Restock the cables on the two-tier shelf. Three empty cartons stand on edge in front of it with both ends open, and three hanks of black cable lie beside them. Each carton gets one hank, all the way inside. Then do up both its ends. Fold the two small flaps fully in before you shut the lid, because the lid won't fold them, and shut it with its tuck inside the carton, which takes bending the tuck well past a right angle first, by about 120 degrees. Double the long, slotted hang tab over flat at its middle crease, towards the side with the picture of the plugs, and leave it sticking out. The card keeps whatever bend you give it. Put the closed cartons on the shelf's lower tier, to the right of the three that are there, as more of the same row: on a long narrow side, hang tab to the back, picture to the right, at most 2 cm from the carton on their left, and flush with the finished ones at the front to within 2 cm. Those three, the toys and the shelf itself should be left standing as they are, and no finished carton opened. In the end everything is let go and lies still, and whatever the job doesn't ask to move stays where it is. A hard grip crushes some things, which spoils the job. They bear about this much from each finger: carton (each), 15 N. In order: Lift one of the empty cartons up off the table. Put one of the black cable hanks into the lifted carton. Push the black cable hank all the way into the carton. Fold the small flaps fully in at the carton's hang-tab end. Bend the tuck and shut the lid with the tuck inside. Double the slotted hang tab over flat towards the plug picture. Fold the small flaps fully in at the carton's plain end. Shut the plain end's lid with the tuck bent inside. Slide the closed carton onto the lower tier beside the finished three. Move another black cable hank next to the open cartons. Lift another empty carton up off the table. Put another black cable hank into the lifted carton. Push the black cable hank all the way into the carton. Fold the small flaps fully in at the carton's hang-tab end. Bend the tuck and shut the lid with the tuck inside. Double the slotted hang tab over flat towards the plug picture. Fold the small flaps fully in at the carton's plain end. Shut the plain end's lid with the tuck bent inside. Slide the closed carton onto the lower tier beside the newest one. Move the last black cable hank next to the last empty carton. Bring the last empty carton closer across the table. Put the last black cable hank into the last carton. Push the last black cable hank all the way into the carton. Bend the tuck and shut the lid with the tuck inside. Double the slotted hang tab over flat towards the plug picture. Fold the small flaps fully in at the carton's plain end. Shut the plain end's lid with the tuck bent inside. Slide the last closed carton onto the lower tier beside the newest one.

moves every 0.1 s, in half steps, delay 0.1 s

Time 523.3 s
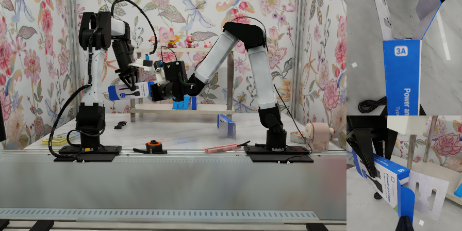C511 R476539583452512587586490549000 L457540595530595489468499405021

R501478522504498506500
R493480522504498506500
R489480521504498506500
R489486517
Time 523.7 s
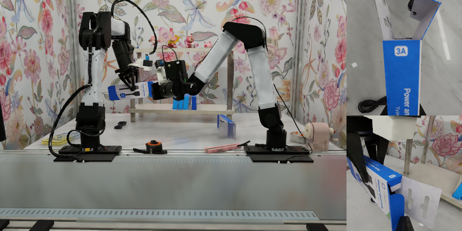C511 R475538586452511587587491549000 L457540595530595489468499405021

R490490510
R492490506
R494488506
R496488506
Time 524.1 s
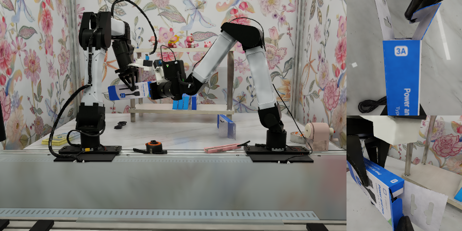C511 R474538587452511587587491549000 L457540595530595489468499405021

R498488504
R498488504
R498490504
R498490504
R498490504
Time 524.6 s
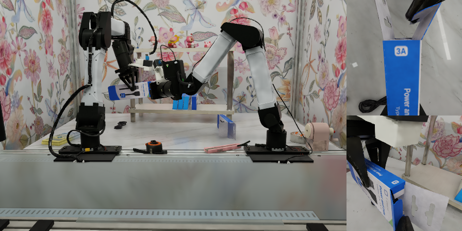C511 R474538587452510587587491549000 L457540596530595489468500405021

R500492504
R500496502
hold
hold
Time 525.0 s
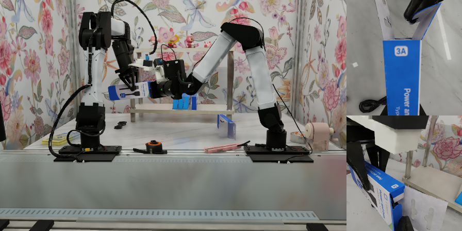C511 R474537587451509587587492549000 L457540596530595489468500405021

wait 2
R516498491500504500500
R531496483502506500500
R541496468502516498500
R552496460502528496500
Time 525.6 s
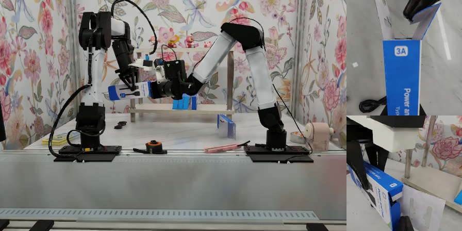C511 R476538587454510588588491547000 L457540596530595489468500405021

R524488451504536498500
R506494452504544496500
R477500471504546496500
R457512486502544496500
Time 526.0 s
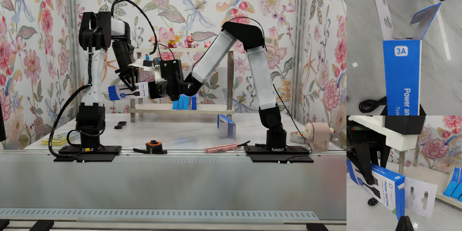C511 R473534579466506594593491534000 L457540596530595489468500405021

R468520503500530494500
R486520511498516494500
R509512516498508496500
R513508519
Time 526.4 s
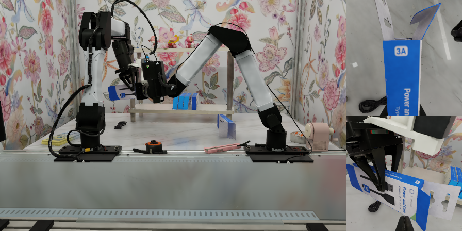C511 R467535579475505597596490526000 L457540596530595489468500405021

R509508522498500498500
R505508522498496500500
R507506514496478500500
R510504506496462500500
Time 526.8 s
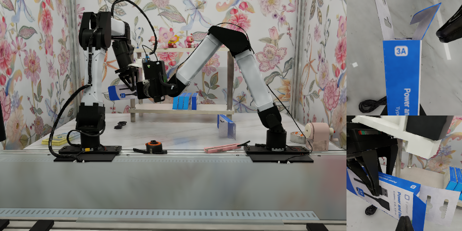C511 R468536583474505596596490526000 L457540596530595489468500405021

R522504505496456500500
R522484505496456504500
R518474507498468506500
R521478511500480504500
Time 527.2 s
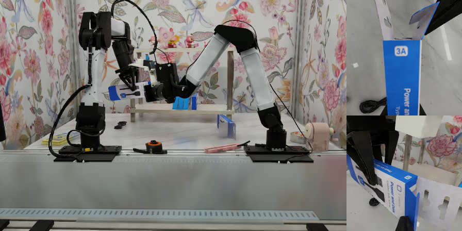C511 R472539585455510589588490546000 L458540596531594490468500405021

R518482509500490504500 L496502496
R516486505 L496502496
R516486503 L496502494
R518486503 L496500494
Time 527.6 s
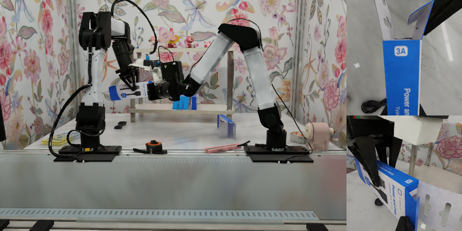C511 R472538586450510586586491551000 L458540597532594490468501405021

R518486503 L496500494
R520486503 L496502494
R518488503 L496500496
R516490505 L496500496
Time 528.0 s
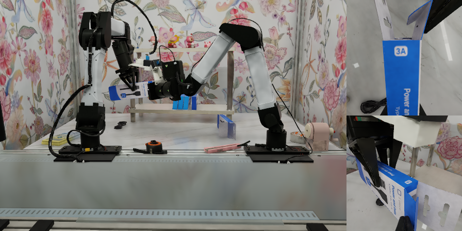C511 R472538585449510586585491552000 L458540596531594490468501405021

R512496505 L498500496
R508500504
R504502502
hold
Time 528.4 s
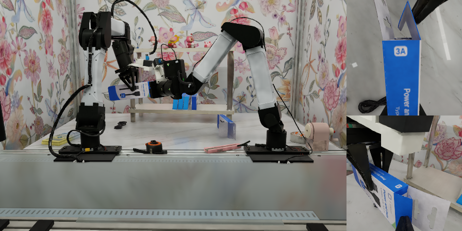C511 R474536586451509586586492550000 L457540595530595489468499405021

hold
hold
hold
hold
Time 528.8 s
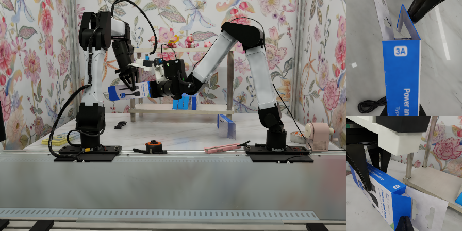C511 R474536586451509587587492549000 L457540595530595489468499405021

hold
hold
R498502498
R494504496 L500500504
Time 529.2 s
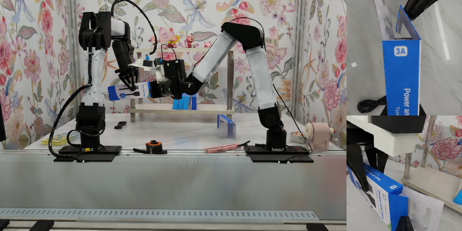C511 R475536587453509588587492548000 L457540595530595489468499405021

R492504496 L502500504
R492504496 L502500504
R492504496 L502500504
R494502496 L502500504
R494504496 L502500504
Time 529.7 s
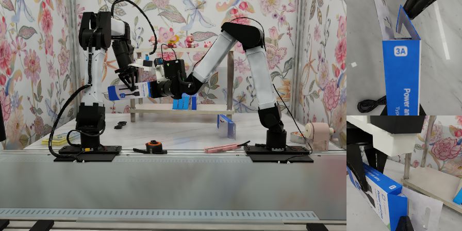C511 R474536587452509587587492548000 L457540595530595489468499405021

R496502496 L502500504
R498502498 L502500504
L502500504
hold
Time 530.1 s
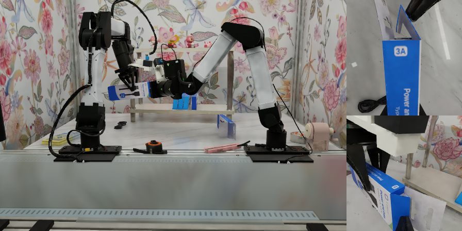C511 R474536586451509587587492549000 L457540595530595489467499405021

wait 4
R494504504
R488506509498498498500
R483506513
R477504517
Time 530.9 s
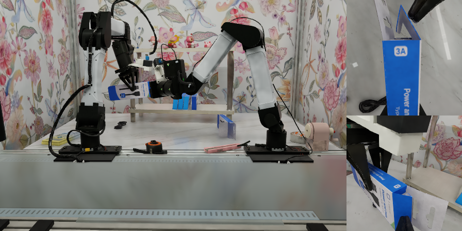C511 R474536586451509587586492550000 L457540596530595489467500405021

R475504517
R475506513
R480506511 L500500496
R482504507 L500500494
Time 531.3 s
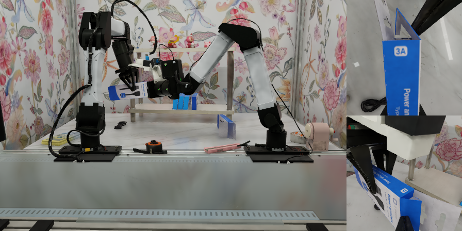C511 R471536588450509586586492550000 L457540597531595491468501405021

R486504507 L500500492
R488504505 L500500492
R490504504 L500500494
R490504504 L500500494
